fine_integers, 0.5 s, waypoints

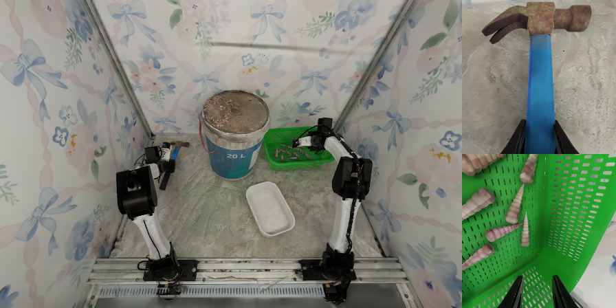R 608 -371 96, 64 -5 -77, 77 10 63, 30. L 495 393 46, 69 -12 -71, -15 -99 1, 25. Camera -119 78 884, 63 -1 -78, 0 -100 1
60838,-37108,9588,17151,18666,5629,2969,49513,39337,4603,28361,-2097,11582,2461

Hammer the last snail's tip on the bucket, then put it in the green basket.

57338,-37094,18588,16893,18347,5958,3012,49578,39357,4645,28381,-2132,11623,0
